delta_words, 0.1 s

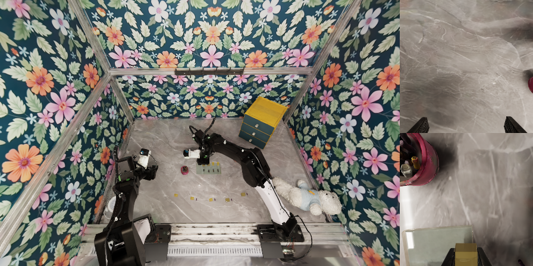R -9 875 478, -28 96 2, 4 0 100, 19. L -269 781 406, 20 66 73, 97 -1 -25, 70. Camera 906, -1 78 63, 100 1 0

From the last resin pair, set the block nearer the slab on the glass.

R left 8 up 2 near 4 tipnear 1 ccw 2 tipleft 3 close 19 L right 0 tipaway 0 open 1
